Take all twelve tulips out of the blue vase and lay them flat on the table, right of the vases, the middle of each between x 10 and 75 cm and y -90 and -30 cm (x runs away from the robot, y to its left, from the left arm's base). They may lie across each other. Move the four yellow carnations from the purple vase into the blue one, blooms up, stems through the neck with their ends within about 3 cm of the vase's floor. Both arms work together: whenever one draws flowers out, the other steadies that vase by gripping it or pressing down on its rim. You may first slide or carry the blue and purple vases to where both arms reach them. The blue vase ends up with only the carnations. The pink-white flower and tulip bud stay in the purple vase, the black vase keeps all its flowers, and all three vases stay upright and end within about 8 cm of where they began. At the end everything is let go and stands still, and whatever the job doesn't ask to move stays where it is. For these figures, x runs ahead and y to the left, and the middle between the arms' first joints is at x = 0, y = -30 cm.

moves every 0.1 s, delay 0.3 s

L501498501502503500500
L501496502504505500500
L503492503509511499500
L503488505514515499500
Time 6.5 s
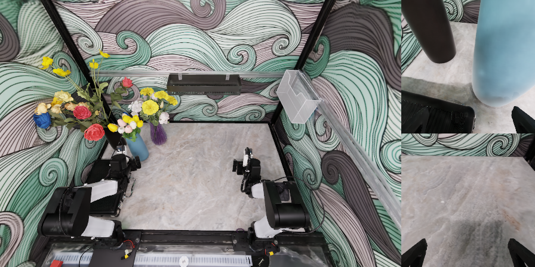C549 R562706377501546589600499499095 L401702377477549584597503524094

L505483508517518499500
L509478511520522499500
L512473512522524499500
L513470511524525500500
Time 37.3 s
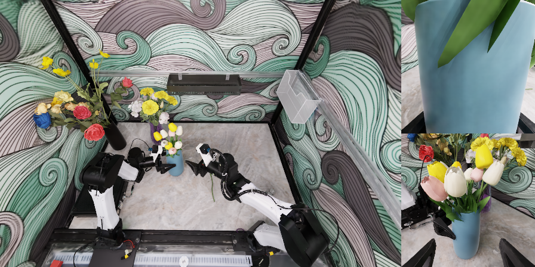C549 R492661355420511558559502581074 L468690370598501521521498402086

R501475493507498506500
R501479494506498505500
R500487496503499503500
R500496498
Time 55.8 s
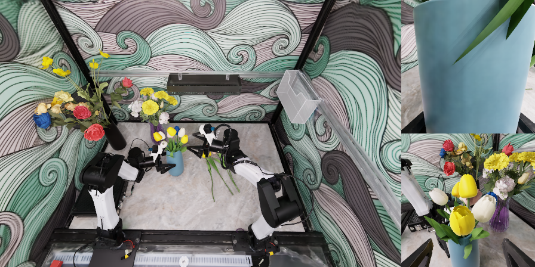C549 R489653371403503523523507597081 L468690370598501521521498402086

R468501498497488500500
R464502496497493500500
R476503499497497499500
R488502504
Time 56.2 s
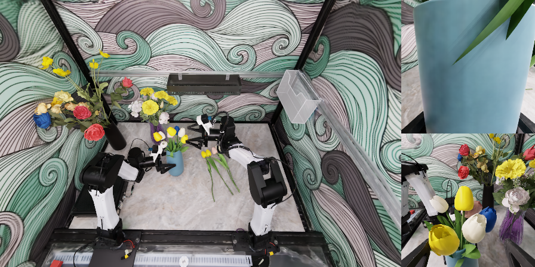C549 R484650377400500501501507600085 L468690370598501521521498402086

R496501508498501499495
R498502510498502499495
R498503509498502499490
R499504508498502499490
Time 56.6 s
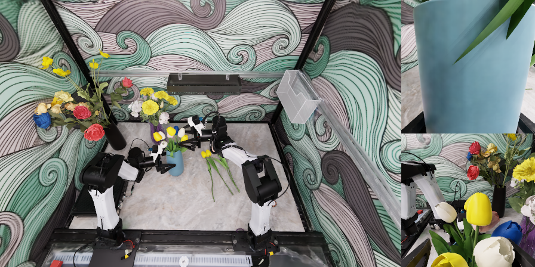C549 R477651373400500494494509599084 L468690370598501521521498402086

R500504505499501500490
R500502503499501500490
R500500502500501500490
R501498501501500500490
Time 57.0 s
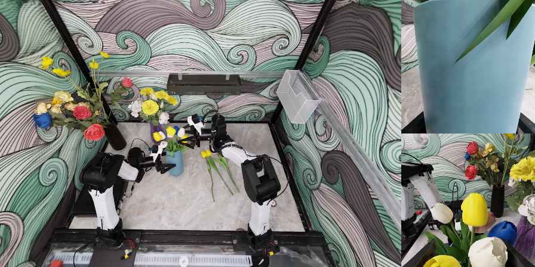C549 R476651375400501495495510599071 L468690371598501521521498402086

R501498500501500500490
R501499500501500500490
R500500499500500500490
R500500499500500500490
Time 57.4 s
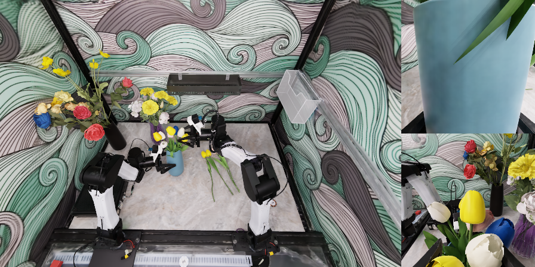C549 R476651376400501496496511599056 L468690371598501521521498402086

R500500499500500500490
R500500499500500500490
R500500499500500500490
R500500499500500500495
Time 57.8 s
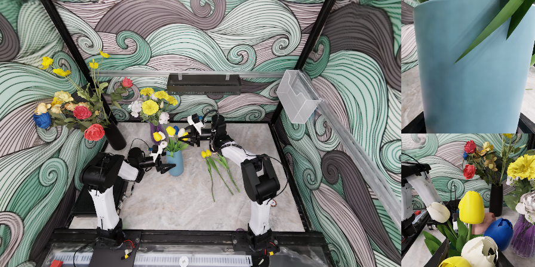C549 R476651376400501496496511599042 L468690371598501521521498402086

R500500499500500500495
R501490499500500500495
R502479500500500500505
R502462500501500499500
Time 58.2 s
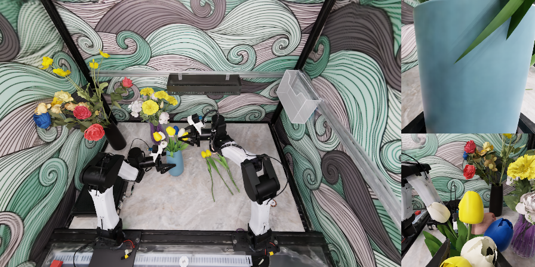C549 R476651376400501496496511599040 L468690371598501521521497402086

R502445499502499499500
R502433496503499498500
R503429493503499497500
R503430490503500496500
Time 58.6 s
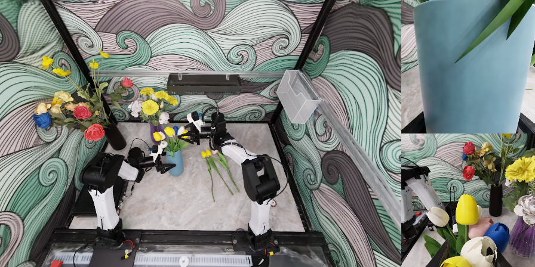C549 R476647377400502496496512599040 L468690371598501521521497402086

R503435489501500495505
R502451491499500494500
R501469494496500494500
R498499500493500494505
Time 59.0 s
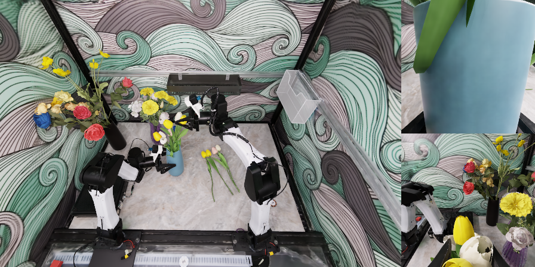C549 R475624378400504496496506600037 L468690371598501521521497402086

R496518505490500494500
R496521505491500495500
R497513503495499497500
R498504500
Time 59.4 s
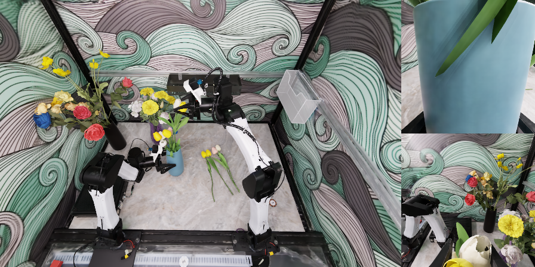C549 R477608375400506497497502600035 L468690370598501521521498402086

R499500498
R499500498
R499502499
hold
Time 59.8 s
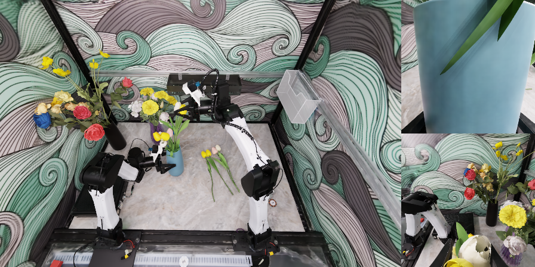C549 R476613377400509497498508600035 L468690370598501521521498402086

R499501499500499500490
hold
hold
hold
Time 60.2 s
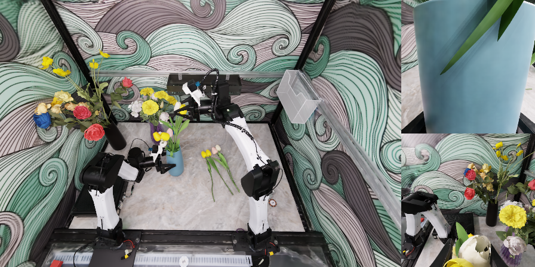C549 R476613377400509497498508600035 L468690370598501521521498402086

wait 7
R503489500499505501490
R507478500499509501490
R513460499499517501490
R519441496500522502490
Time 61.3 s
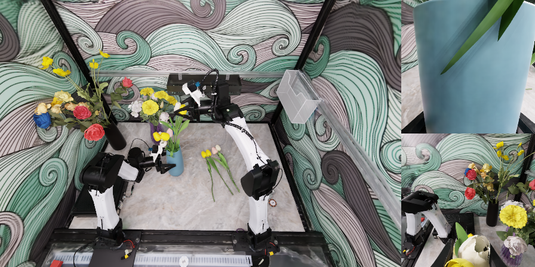C549 R476613377401509496497508600033 L468690370598501521521498402086

R527429489502526504490
R534425484503529506490
R542443488502527504490
R547459497501525502490
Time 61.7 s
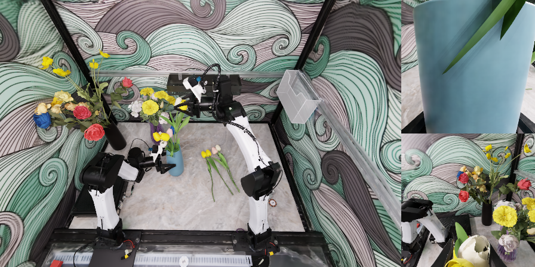C549 R478606378401510508509511599033 L468690370598501521521498402086

R547476507499522500490
R546497517495519496490
R544510518493516494490
R543517517493514492490
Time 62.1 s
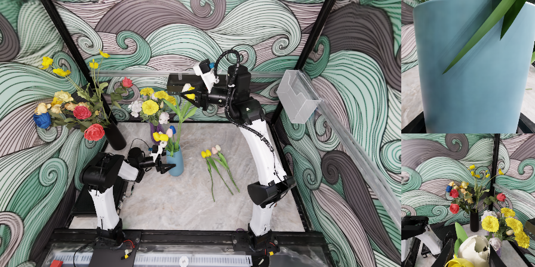C549 R489588373405505529530506595033 L468690370598501521521498402086

R537531519491513489490
R531539519489512487490
R524541516489510488490
R522545516488510487490
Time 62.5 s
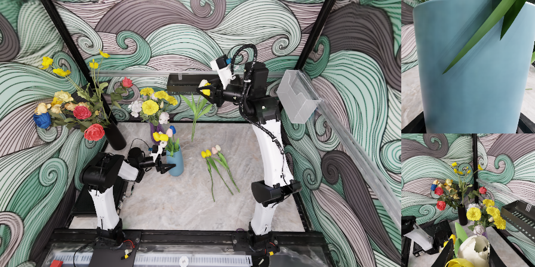C549 R502588378411511543544510589033 L468690370598501521521498402086

R523547515487511486490
R521543515488510487490
R522544516488510487490
R524545515488511486490
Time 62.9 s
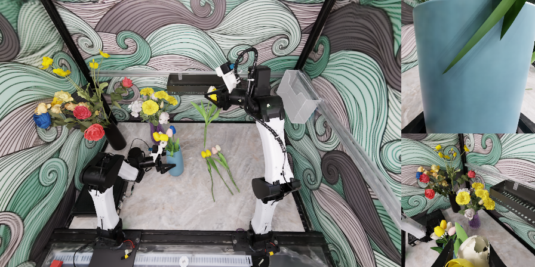C549 R509599382416526548553514584033 L468690370598501521521498402086

R523540512490510487490
R524541512490510486490
R525543514489510486490
R524543514489510487490
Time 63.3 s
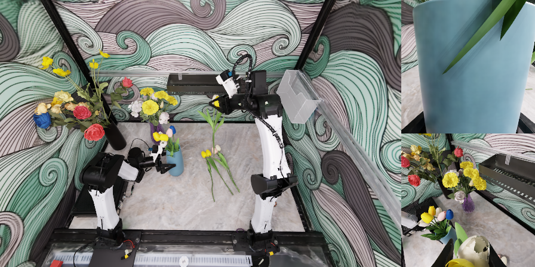C549 R515611386424542550561518577032 L468690370598501521521498402086

R525545515489510486490
R525544513489510486490
R524542513489510486490
R525547514488510486490
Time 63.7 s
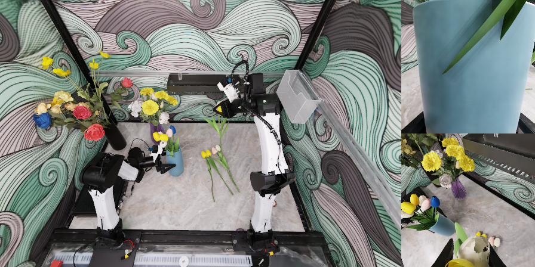C549 R520623389434555550569519570032 L468690370598501521521498402086

R527549515487510485490
R527543512489510486490
R527543512489510486490
R527543511490510486490
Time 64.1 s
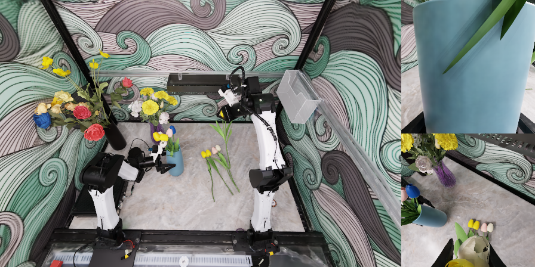C549 R525635392445568548576518562032 L468690370598501521521498402086

R527543511489510486490
R528548513489511486490
R529548514489511486490
R529547513489511486490
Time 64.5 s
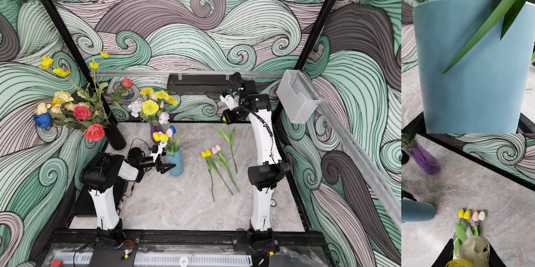C549 R531646396457579544582515555032 L468690370598501521521498402086

R527546513490511486490
R525548510489512486490
R524548507489512486490
R519535505492509490490
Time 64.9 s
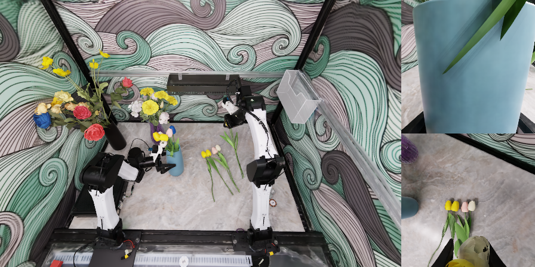C549 R537660399470588538588510547032 L468690370598501521521498402086

R516537505492508490490
R513540505491508490490
R512548504489508489490
R510540502491507491490
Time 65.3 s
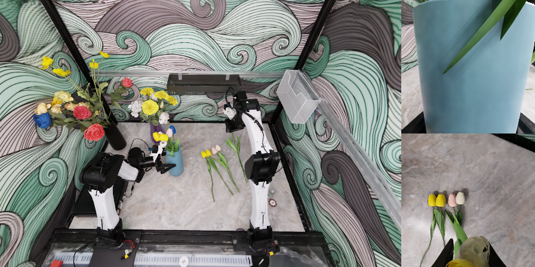C549 R542672401482594530592505539032 L468690370598501521521498402086

R507540501492506492490
R506539501494505493490
R505535503495504493490
R504541505495503494490
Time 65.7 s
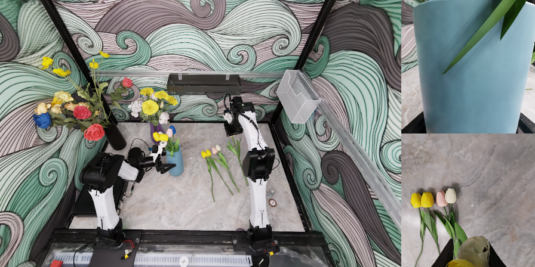C549 R544684402490597522594502533032 L468690370598501521521498402086

R503544507496502495490
R502548506496502496490
R502549507496501497490
R502551507496501496490
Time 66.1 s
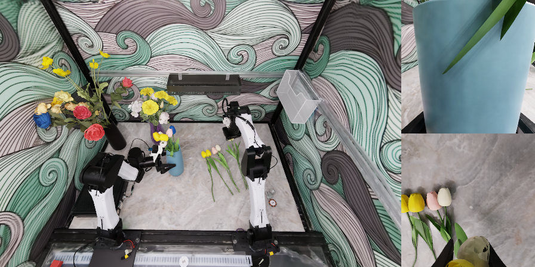C549 R544694403494598517595500531032 L468690370598501521521498402086

R502553507495501496490
R502548505496501496490
R502543504497500496490
R503527503498500497490
